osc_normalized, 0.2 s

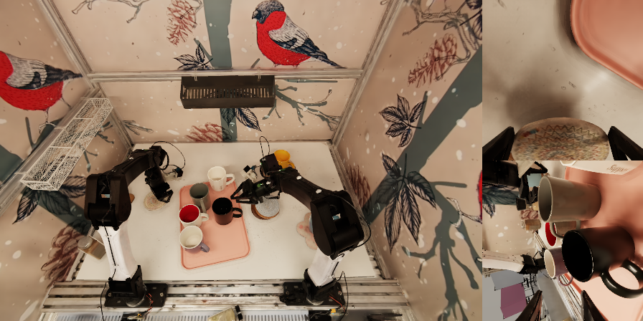R 293 -39 152, -11 87 -49, 12 -47 -87, 37. L 381 298 48, -6 6 -100, -76 -65 1, 90. Camera -127 -65 877, 65 1 -76, -1 -100 -1

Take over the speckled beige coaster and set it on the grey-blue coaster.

[-0.016, 0.172, 0.016, 0.014, -0.034, 0.030, 0.21, -0.030, 0.002, 0.026, -0.052, 0.007, 0.129, -0.86]
